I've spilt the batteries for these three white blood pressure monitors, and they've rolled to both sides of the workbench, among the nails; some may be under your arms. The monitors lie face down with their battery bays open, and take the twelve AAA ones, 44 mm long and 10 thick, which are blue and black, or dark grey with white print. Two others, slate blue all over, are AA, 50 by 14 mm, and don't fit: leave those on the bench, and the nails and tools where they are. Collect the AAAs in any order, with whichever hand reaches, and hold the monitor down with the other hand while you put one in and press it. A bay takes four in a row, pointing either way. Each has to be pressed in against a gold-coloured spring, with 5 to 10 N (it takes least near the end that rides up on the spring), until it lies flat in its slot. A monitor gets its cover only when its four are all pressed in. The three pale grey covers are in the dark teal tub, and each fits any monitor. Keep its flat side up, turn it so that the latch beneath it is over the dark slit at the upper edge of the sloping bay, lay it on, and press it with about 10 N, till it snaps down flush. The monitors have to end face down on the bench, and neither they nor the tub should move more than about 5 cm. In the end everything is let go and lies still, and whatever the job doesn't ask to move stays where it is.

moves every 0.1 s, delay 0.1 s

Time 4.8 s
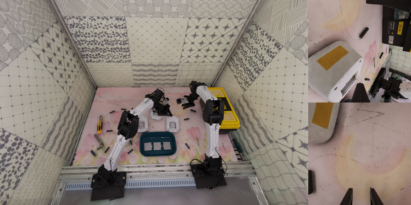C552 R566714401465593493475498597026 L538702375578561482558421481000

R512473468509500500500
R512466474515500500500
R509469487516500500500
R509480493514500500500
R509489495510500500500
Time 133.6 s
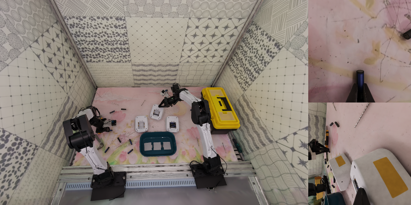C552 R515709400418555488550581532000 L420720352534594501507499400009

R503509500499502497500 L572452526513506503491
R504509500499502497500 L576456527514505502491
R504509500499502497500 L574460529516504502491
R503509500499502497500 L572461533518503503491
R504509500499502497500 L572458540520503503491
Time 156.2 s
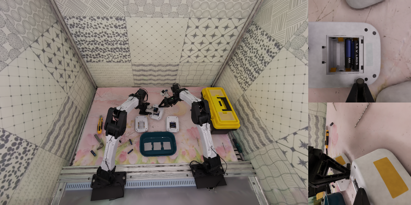C552 R515709400418555488550581532000 L497715388548587507471523407009

R504509500499502496500
R504509500499502496500
R504509500499502496500
R504509500498502496500
R504509500499502496500
R504509500499502496500 L500488501503500500491
R504509500499502496500 L500475503505500499491
R504509500499502496500 L500463505508500498491
R504509500499502496500 L501451506511500497491
R504509500499502496500 L509446506511500496491
R504509500499502496500 L518440506511500495491
R504509500499502496500 L529447509512500492491
R504509500499502496500 L533455512513499491491
R504509500499502496500 L530461514513498490491
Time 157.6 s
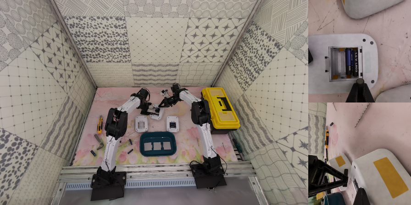C552 R515709400418555488550581532000 L501712386548588507468524408009

R504509500499502496500 L526463516512497490491
R504509500499502496500 L522465516511497491491
R504509500499502496500 L519466516510497492491
R504509500499502496500 L516467514509498493492
R504509500499502496500 L511471513508498494491
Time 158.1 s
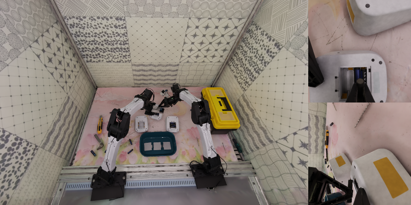C552 R515709400418555488550581532000 L509711386551585511470530409009

R504509500499502496500 L508475514507498495491
R504509500498502496500 L506478514506498495491
R504509500499502496500 L505479514506498495491
R504509500499502496500 L505480514506498495491
R504509500499502496500 L505479514506498495491
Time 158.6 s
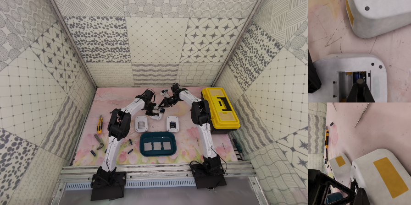C552 R515709400418555488550581532000 L510712386551585510470529409009

R504509500499502496500 L506478514506498495491
R504509500498502496500 L506478514506498495491
R504509500499502496500 L505477514507498495491
R504509500499502496500 L505477514507498495491
R504509500499502496500 L505478514507498495492
R504509500499502496500 L506478514507499495492
R504509500498502496500 L506478513507499496492
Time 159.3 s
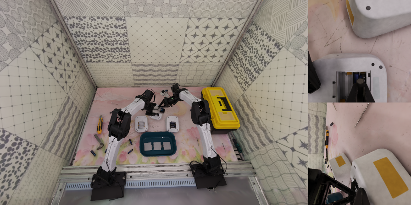C552 R515709400418555488550581532000 L510713386551585510471528409009

R504509500499502496500 L506479512507500496491
R504509500499502496500 L504484507505500497491
R504509500499502496500 L500491499
R504509500499502496500 L499494495
R504509500499502496500 L498495494
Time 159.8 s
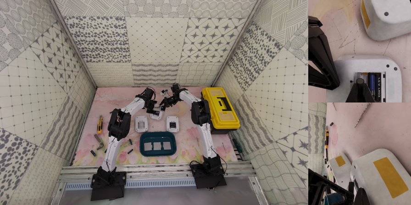C552 R515709400418555488550581532000 L512709391554582517473536411009

R504509500499502496500 L498495495
R504509500499502496500 L498498494
R504509500499502496500 L498502494497500501492
R504509500499502496500 L498505495497500501492
R504509500498502496500 L498506496
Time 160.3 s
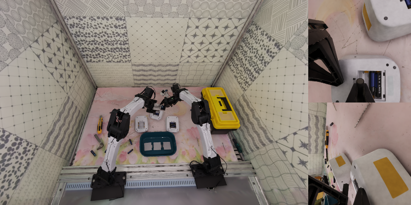C552 R515709400418555488550581532000 L512706390554582518473537411009

R504509500499502496500 L499505497
R504509500499502497500 L500504498
R504509500499502496500 L500502500
R504509500499502496500
R504509500498502496500
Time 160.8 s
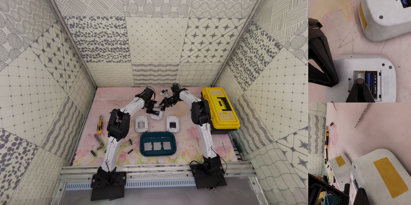C552 R515709400418555488550581532000 L511707389554583516473535410009

R504509500499502496500 L502505503
R504509500499502496500 L503508505
R504509500499502496500 L503509505
R504509500499502496500 L502512505
R504509500499502496500 L502515504499500500491
R504509500499502496500 L502517504
R504509500499502496500 L502519503
R504509500499502496500 L502521503
R504509500499502496500 L501520503
R504509500498502496500 L500519503
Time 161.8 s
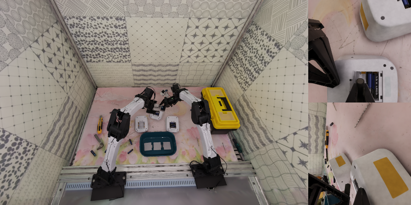C552 R515709400418555488550581532000 L512707390554582516473536411009

R504509500499502496500 L499519502498500502492
R504509500499502496500 L498519502498499503491
R504509500498502496500 L498519502498499503491
R504509500499502496500 L498519502498499503492
R504509500499502496500 L498518502499499503492
R504509500499502496500 L498518502499499503492
R504509500499502496500 L498516503499499503492
R504509500499502496500 L498511503
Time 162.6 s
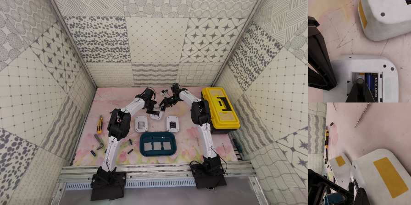C552 R515709400418555488550581532000 L512710390553583515473534410009

R504509500499502496500 L499504503
R504509500499502496500 L500498502
R504509500499502497500 L500498501
R504509500498502496500 L501497501
R504509500498502496500 L500497501
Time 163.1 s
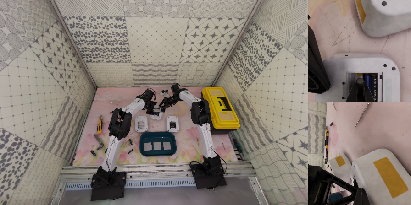C552 R515709400418555488550581532000 L511713390552584516473533410009

R504509500499502496500 L501497501
R504509500499502496500 L501497501
R504509500499502496500 L501497501
R504509500498502496500 L500497501
R504509500499502496500 L500498501
R504509500499502496500
R504509500499502496500 L501498500
R504509500498502496500 L501498500500501500514
R504509500499502496500 L500499500500501500509
R504509500499502496500 L500500499500501500507
R504509500499502496500 L499503497
R504509500499502496500 L499503497
R504509500499502496500 L499503497
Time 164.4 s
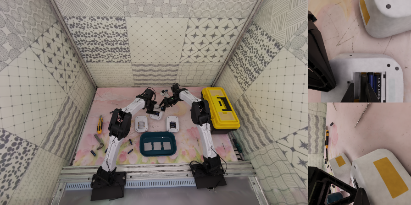C552 R515709400418555488550581532000 L511711391552584517473535410018

R504509500499502496500 L499503497
R504509500499502496500 L500492498501500499500
R504509500498502496500 L501481500503500498500
R504509500499502496500 L501473501505500497500
R504509500499502496500 L501465502506500496500
R504509500499502496500 L503466501507497502500
R504509500498502496500 L505472500508495508500
R504509500499502496500 L505480500508493513500
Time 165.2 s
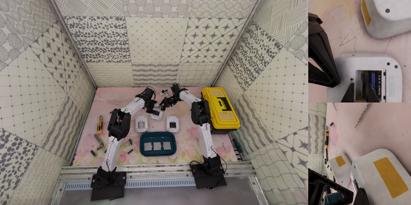C552 R515709400418555488550581532000 L511708391551584519473536411018

R504509500499502496500 L507483500508491516500
R504509500499502496500 L504483503508489517500
R504509500499502496500 L500486505508488518500
R504509500499502496500 L494497506505489515500
R504509500499502496500 L491509504501491511500
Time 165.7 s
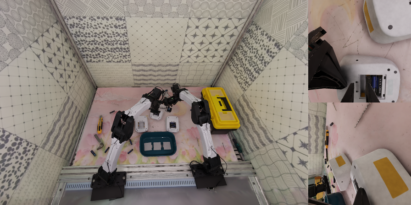C552 R515709400418555488550581532000 L516703390535589528471539413018

R504509500499502496500 L489516503499493508500
R504509500498502496500 L491516502498495505500
R504509500499502496500 L494511504499496503500
R504509500499502496500 L495510504500497503500
R504509500499502496500 L495512503499497503500
